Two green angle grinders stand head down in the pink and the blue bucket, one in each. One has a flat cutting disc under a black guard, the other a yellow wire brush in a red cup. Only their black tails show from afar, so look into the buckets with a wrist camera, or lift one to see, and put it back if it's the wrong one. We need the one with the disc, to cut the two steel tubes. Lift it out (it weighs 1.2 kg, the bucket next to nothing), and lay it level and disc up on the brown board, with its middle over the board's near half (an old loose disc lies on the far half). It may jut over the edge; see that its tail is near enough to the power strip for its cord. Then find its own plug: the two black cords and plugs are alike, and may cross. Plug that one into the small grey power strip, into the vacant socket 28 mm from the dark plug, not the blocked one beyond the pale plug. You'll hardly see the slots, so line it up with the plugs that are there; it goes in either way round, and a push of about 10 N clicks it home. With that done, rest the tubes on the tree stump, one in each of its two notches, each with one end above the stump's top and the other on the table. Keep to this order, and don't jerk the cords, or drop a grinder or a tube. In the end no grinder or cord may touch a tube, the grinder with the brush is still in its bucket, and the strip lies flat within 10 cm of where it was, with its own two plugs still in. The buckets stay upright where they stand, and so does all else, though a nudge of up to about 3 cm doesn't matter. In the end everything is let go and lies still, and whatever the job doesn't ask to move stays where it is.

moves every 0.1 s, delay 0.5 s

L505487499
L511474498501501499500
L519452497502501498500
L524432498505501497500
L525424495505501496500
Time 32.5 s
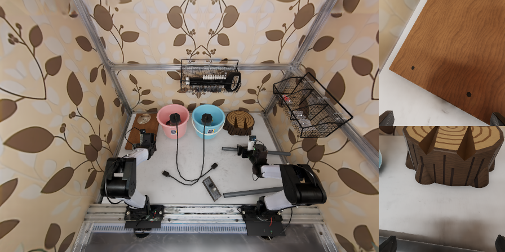C552 R588705367499545589600499502094 L418707366453569555588528539093

L523429489502500497500
L522436483498499497500
L521440482497499498500
L520438481497499498500
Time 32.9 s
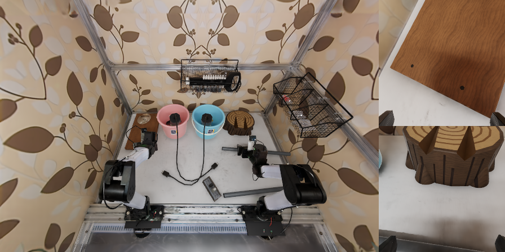C552 R588705367499545589600499502094 L423697367456569558589526536093

L519437480498498499500
L519436480499498499500
L520440482498498499500
L528452489497499499500
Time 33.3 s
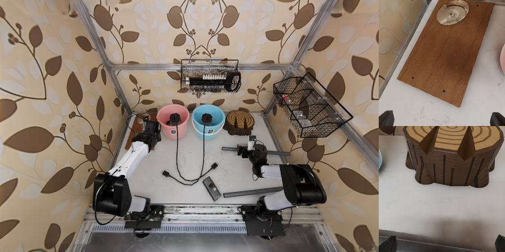C552 R588705367499545589600499502094 L434673367463568563592519534093

L535461495497500498500
L538481500498500498500
L534495504498499498500
L531503507499499498500
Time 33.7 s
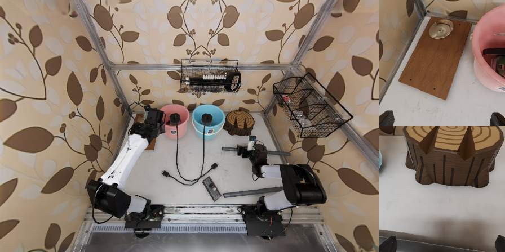C552 R588705367499545589600499502094 L444649365469567568594512531093

L519501507
L521500510503498498500
L525499513504499497500
L531500516505500497500
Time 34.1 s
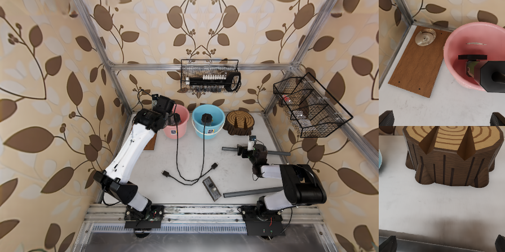C552 R588705367499545589600499502094 L459639366475568569596508527093

L526500516505500497500
L515505515505499498500
L506506514505498498500
L503509514505498498500
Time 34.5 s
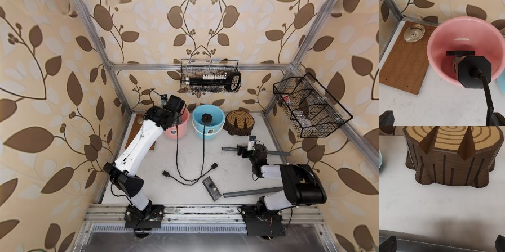C552 R588705367499545589600499502094 L467641369478570569597505525093

L501510512504498499500
L501507511504498499500
L500503510504498499500
L499502509504498499500
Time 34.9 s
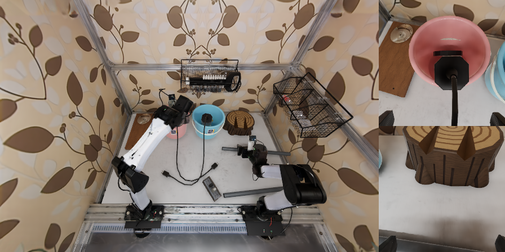C552 R588705367499545589600499502094 L475644373482569570597502523093

L498504508503498499500
L497505508
L497504508
L497501506
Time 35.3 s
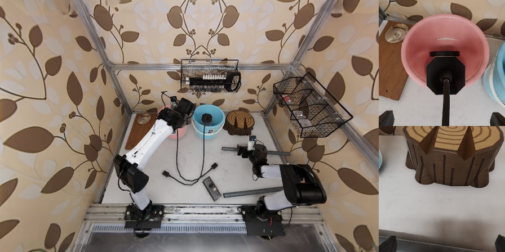C552 R588705367499545589600499502094 L477649375482568571597502523093

L497500505
L497500504
L497500503
L496500503
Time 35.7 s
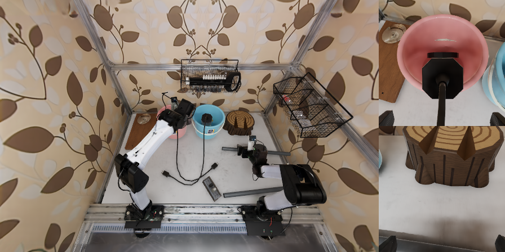C552 R588705367499545589600499502094 L477651377482568571597501523093

L497500502
L497500502
L499501501
hold
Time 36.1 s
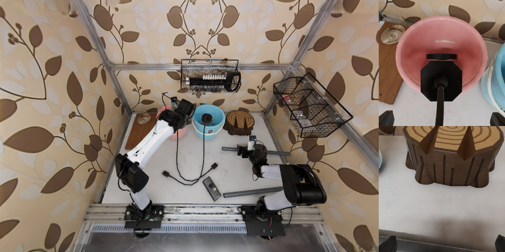C552 R588705367499545589600499502094 L477651377483567572597500523093

hold
hold
hold
L497507508502500501500
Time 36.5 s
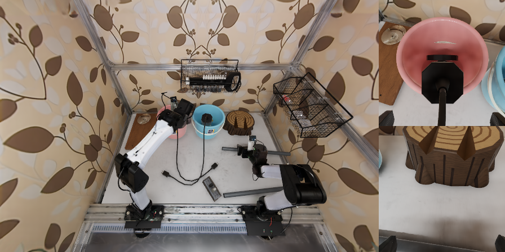C552 R588705367499545589600499502094 L477651378483567572597499524093

L496514517504500502500
L494522524506500502500
L496519526508500501500
L498514525508501500500
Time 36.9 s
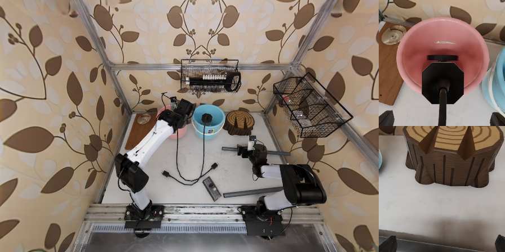C552 R588705367499545589600499502094 L477651378482567572597500524093

L501504520508501499500
L502503517506501499500
L502506513504501499500
L502510511
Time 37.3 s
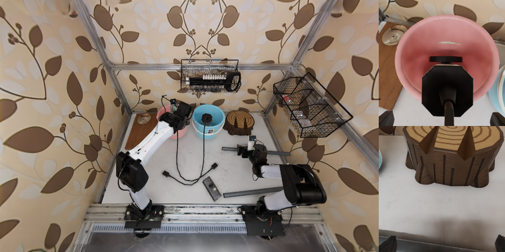C552 R588705367499545589600499502094 L474660382479565573597502526093

L500512509
L500511509
L501509508
L501508507
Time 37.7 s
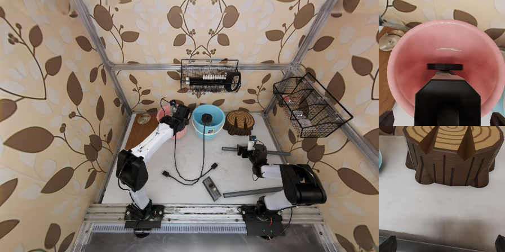C552 R588705367499545589600499502094 L474662387480561577597500526093

L502509507
L502507505
L502506504
L502505503
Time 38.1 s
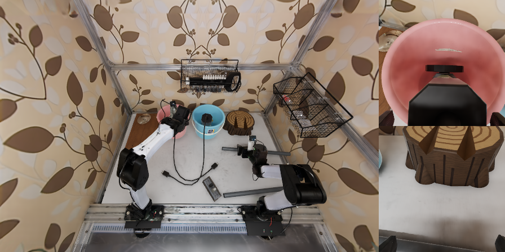C552 R588705367499545589600499502094 L473665389479561577596500526093

L502505502499502500460
L502505502499502500460
L502505502499502500460
L501505501499501501460
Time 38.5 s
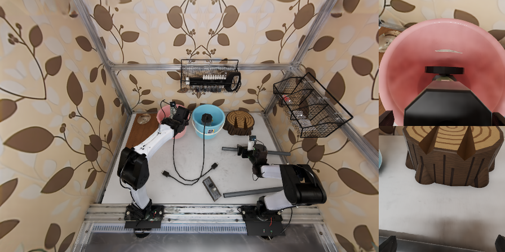C552 R588705367499545589600499502094 L473667390479560577596499526093

L501505501499501500460
L501505501499501500460
L501505501
L500505500
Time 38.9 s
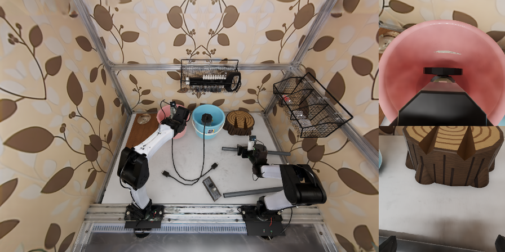C552 R588705367499545589600499502094 L473667390480559578597499526062

L500504500
L500504500
L500504500
L500504500
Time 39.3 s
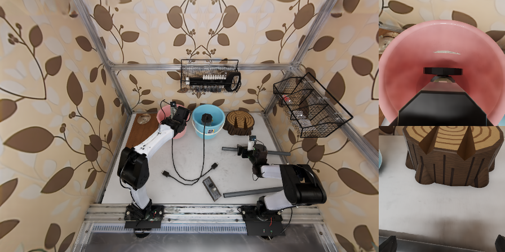C552 R588705367499545589600499502094 L473667391480559578597500525062

L500504499
L500504499
L500504499
L500504500
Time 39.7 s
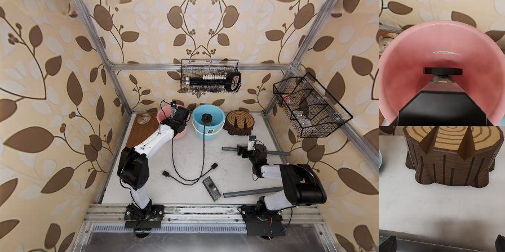C552 R588705367499545589600499502094 L473667391480559578597500525062

L500504499
L499504499
L499504499
L499497501
L500490503
L499477505
L500465506
L500449503
L500433498503500500490
L500417491506499500490
L498420488510499499490
L496425490514498498490
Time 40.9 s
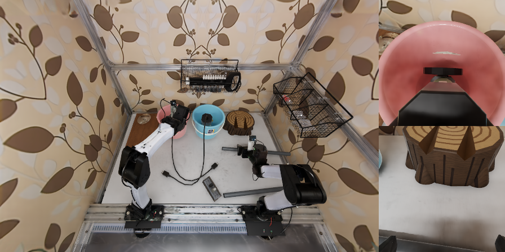C552 R588705367499545589600499502094 L473666393480562576597501525062

L494428495519496497490
L495428497520496497490
L495428498520496497490
L495429498520496497490
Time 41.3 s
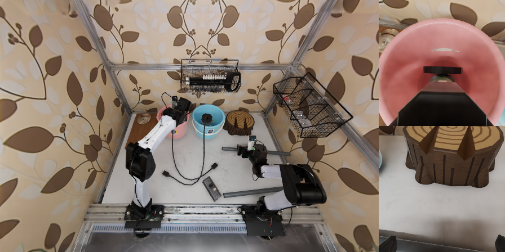C552 R588705367499545589600499502094 L475663393480571568597506522062

L495411496521496497490
L495413500522496496490
L494419504523495495490
L493420502526494496490
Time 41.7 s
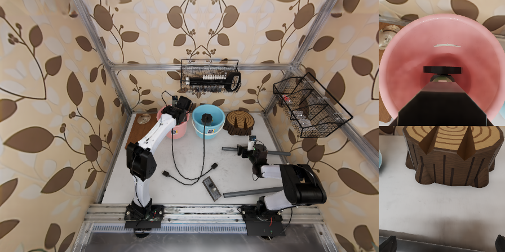C552 R588705367499545589600499502094 L474663392480572567597507522062

L491415494526493499490
L490417495526492499490
L488419499527492498490
L486429505526491496490
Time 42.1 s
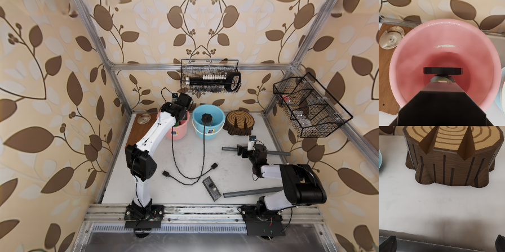C552 R588705367499545589600499502094 L475653389482571568598506520062

L484419497528490497490
L483420498528490497490
L481421499528490497490
L482427502527491496490
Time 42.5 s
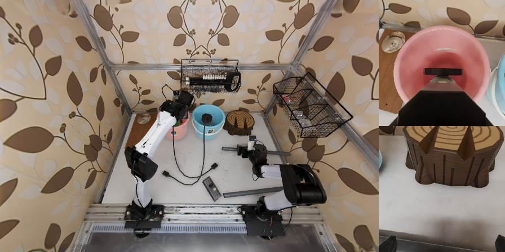C552 R588705367499545589600499502094 L478648386482569570598508518062

L482413494530490496490
L483414494530490496490
L482415495530490496490
L481421498529490495490
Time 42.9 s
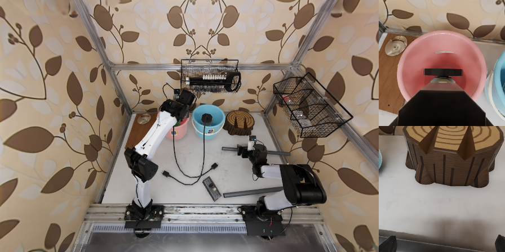C552 R588705367499545589600499502094 L478645385480567571598509519062

L479428500527490495490
L479431501526490495490
L476415493529489496490
L477417493529489496490
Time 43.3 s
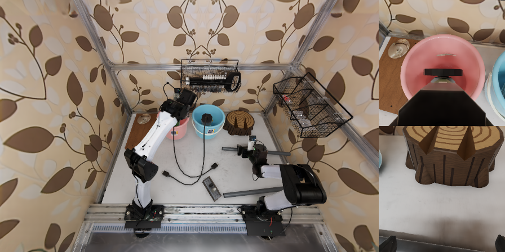C552 R588705367499545589600499502094 L479641384480565573598510518062

L478426496527489497490
L478427490526489498490
L468442493520487499490
L459452495517485499490
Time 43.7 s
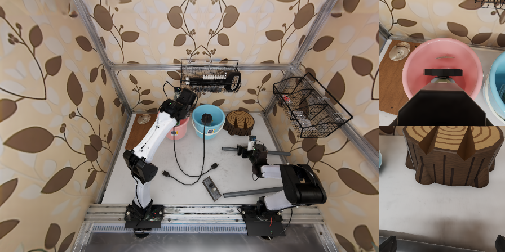C552 R588705367499545589600499502094 L478638383480563575598509519062

L453461496514485499490
L445468496512483499490
L440472498510482499490
L443477499509483499490
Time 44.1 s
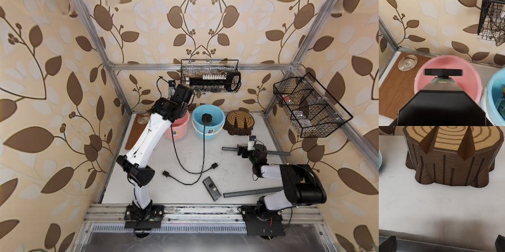C552 R588705367499545589600499502094 L474623379477552582597505525062

L447485503508485498490
L451491506507487497490
L458494508507489497490
L464501514507492496490
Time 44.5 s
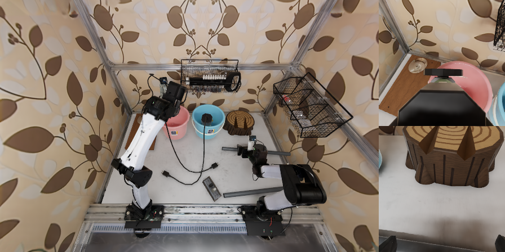C552 R588705367499545589600499502094 L461619377470551580594504533062

L468506519506494495490
L474507523507496494490
L478509528507498494490
L480511532508499494490
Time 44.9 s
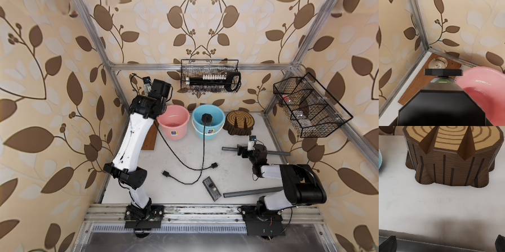C552 R588705367499545589600499502094 L444620376458554573589506546062

L484509532509500494490
L483510533509501494490
L483511533509501495490
L484511534509501496490
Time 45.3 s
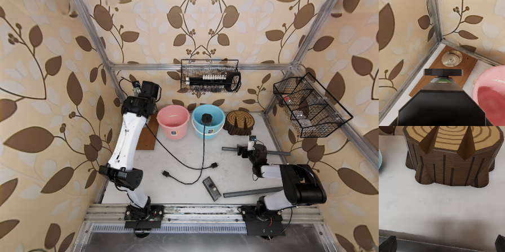C552 R588705367499545589600499502094 L433628376455561565585508552062

L490504531510501497490
L492502530510501498490
L493502532510501498490
L493504533509501497490
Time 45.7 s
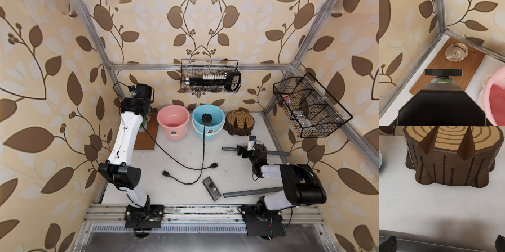C552 R588705367499545589600499502094 L426638380458567560585506553062

L492506532508501498490
L493507531508501498490
L494507530508501499490
L495506530508501498490
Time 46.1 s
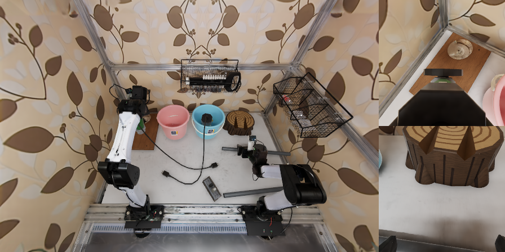C552 R588705367499545589600499502094 L423642381459570559585505553062

L496506530508501498490
L496506531508501498490
L496505530508501499490
L497503529508501499490
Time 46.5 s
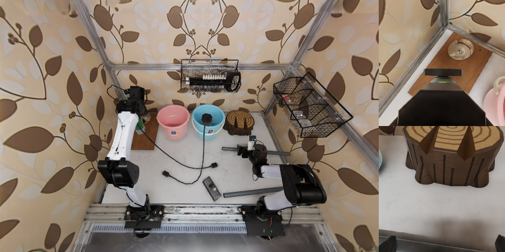C552 R588705367499545589600499502094 L420645382460571558584504554062

L498501527509501499490
L499499526509501499490
L499498526509501500490
L499498526509501500490
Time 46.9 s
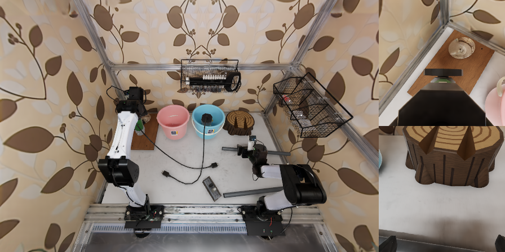C552 R588705367499545589600499502094 L419647383460572557584504554062

L499498526509501500490
L499497524509501499490
L499495521509501499490
L500491516509501500490
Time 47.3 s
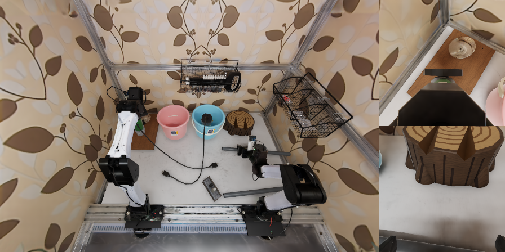C552 R588705367499545589600499502094 L419648384461573556584504554062

L501488512509500500490
L501487510508500500490
L501487507506500500490
L501489505505500500490
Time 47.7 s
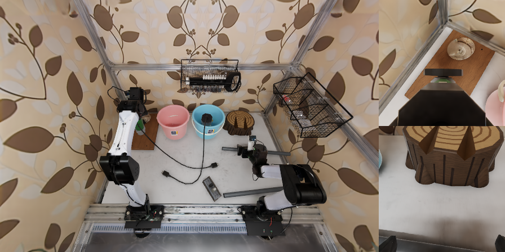C552 R588705367499545589600499502094 L418650387461573557585504553062

L501490504504500500490
L501491504504500500490
L501491504504500500490
L500491504504500500490
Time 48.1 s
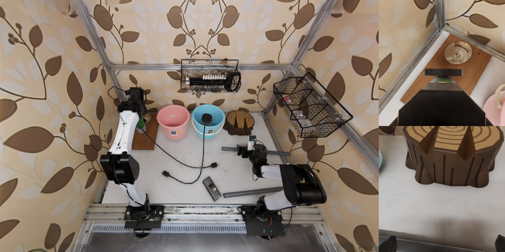C552 R588705367499545589600499502094 L418650389461570560585502553062

L500491504504500500490
L500491504504500500490
L500491504504500500490
L500491504504500500490
L500492503504500500490
L500493503504500500490
L500494503503500500490
L500494503503500500490
L500494503503500500490
L500494503503500500490
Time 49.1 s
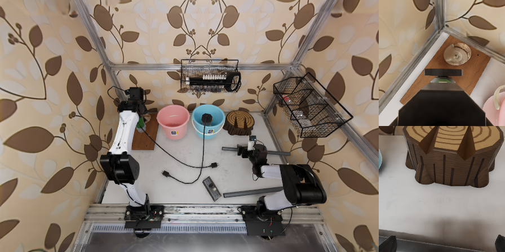C552 R588705367499545589600499502094 L418649389461570560585501553062

L500494503503500500490
L500494503503500500490
L500495503
L500494503
L500495503
L500495503
L500495503
L500495503
L493498513506500501490
L486501523510501503490
L478505534514501505490
L471512541517501507490
L475512537515501506490
L484515528514502506490
L493518521514503505490
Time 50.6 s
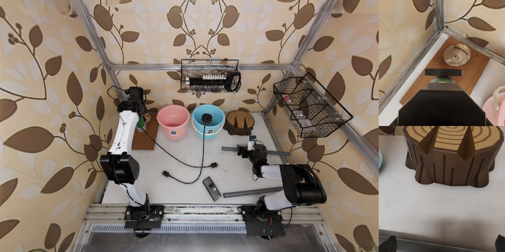C552 R588705367499545589600499502094 L418648391461569562585501553062

L501524514512503504490
L504523504510502503490
L508510494512502505490
L509510488511501505490
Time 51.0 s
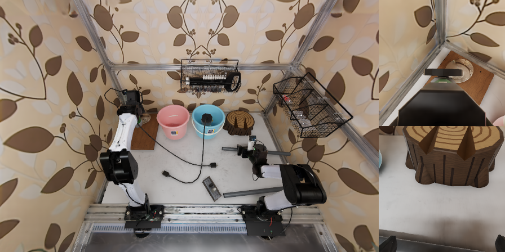C552 R588705367499545589600499502094 L410654398457560567584500553062

L510511487510501506490
L507509492507501505490
L506510493506500504490
L505511493505500504490
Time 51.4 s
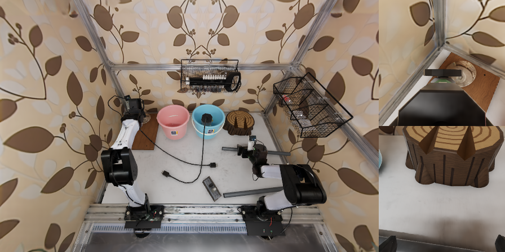C552 R588705367499545589600499502094 L410663398457555571585499552062

L505512492505500503490
L504512493504501503490
L504512493503501503490
L504512493503501503490
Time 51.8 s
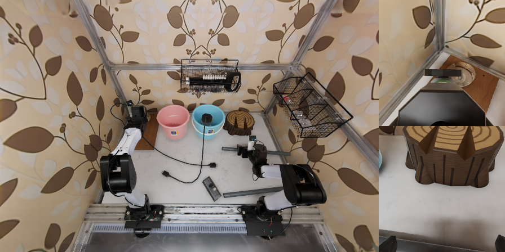C552 R588705367499545589600499502094 L412665395455548575586500552062

L504513493503500503490
L504513493502500503490
L503511495
L502511497
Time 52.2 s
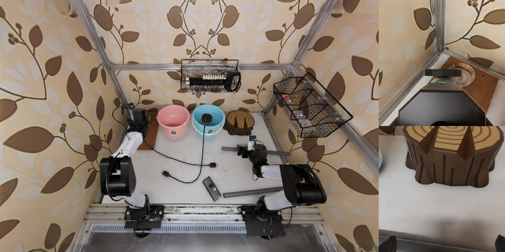C552 R588705367499545589600499502094 L413666392454544577586499552062

L501510497
L500510497
L500510497
L500510497
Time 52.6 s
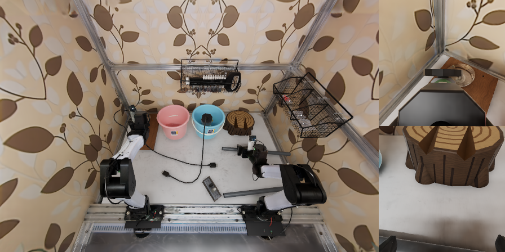C552 R588705367499545589600499502094 L415667391453541578585500552062

L500509498
L500508500
L500508500
L499507501
L500507501
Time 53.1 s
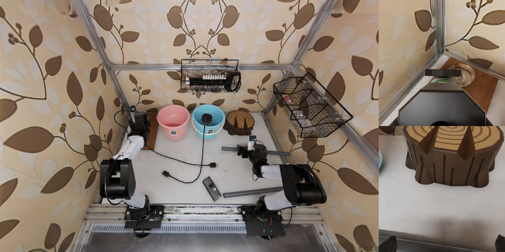C552 R588705367499545589600499502094 L415667390453540579586500552062

L500506501
L500506501
L500506501
L500506501
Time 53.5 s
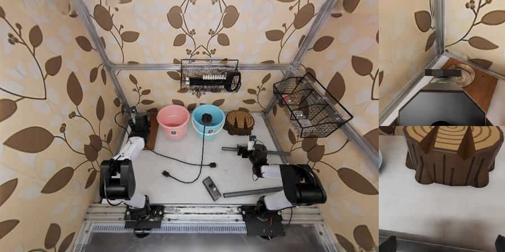C552 R588705367499545589600499502094 L415667390452539579586500551062

L500506501
L500506501
L500505501
L500505501
L500505501
L500505501
L500505501
L500505501
L500505501
L500505501
L501505500
L501504500
L501504500
L501504500
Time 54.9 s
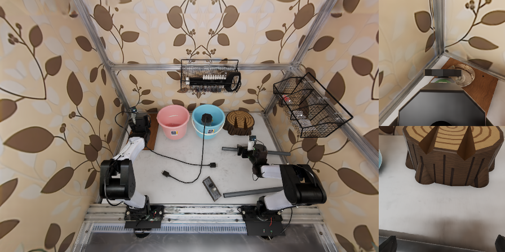C552 R588705367499545589600499502094 L415668390452538579586500552062

L501504500
L501504500
L501504500
L501504500
L505507492498501499505
L509510485
L516517474497501499500
L522522464495501498500
L525528458493501498500
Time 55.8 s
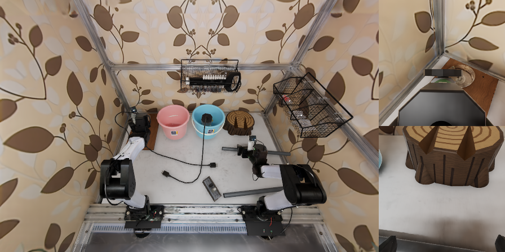C552 R588705367499545589600499502094 L415668391452538579586500552062

L524530457492500498500
L522531458492500498500
L522534460492500498500
L521540461491500498500
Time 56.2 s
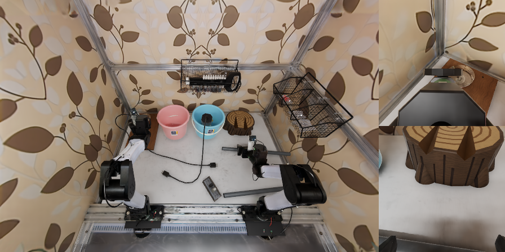C552 R588705367499545589600499502094 L417670387453537580586498551062

L520546462490500498500
L518553463488501498500
L517562463485502498500
L516569464482503498500
